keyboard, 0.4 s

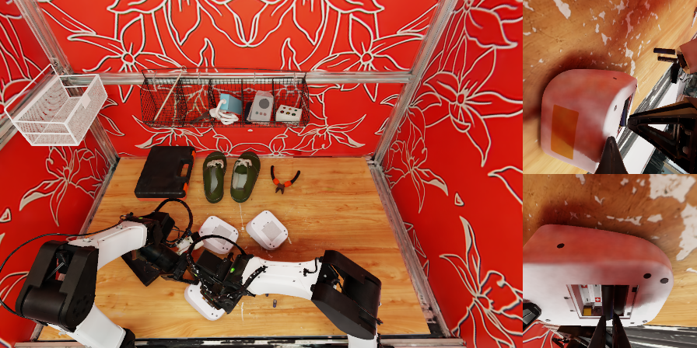R -135 822 253, -39 92 2, 76 34 -56, 5. L -192 806 301, 66 70 -27, 66 -71 -25, 0. Camera 873, 0 75 67, 100 0 0

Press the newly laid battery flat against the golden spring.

R> d5 f19 k1 l3 x1
